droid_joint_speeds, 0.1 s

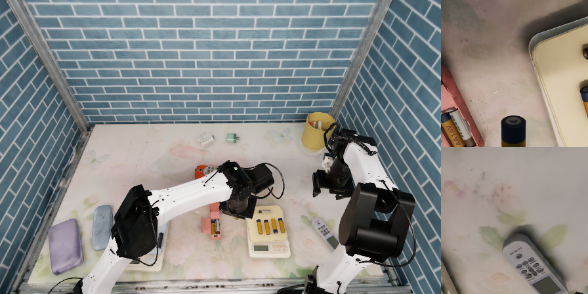R joints -17 96 78 -72 0 -8, 287 -393 133, 0 0 -100, -16 -99 0, 70. L joints -62 129 117 -69 -7 -42, 245 -104 106, 17 -7 -98, -32 -95 1, 13. Camera -143 -31 866, 66 -2 -75, -3 -100 1

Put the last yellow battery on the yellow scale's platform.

[0.00, 0.00, 0.00, 0.00, 0.00, 0.00, 0.25, -0.22, 0.44, 0.57, -0.25, -0.11, -0.65, 1.00]
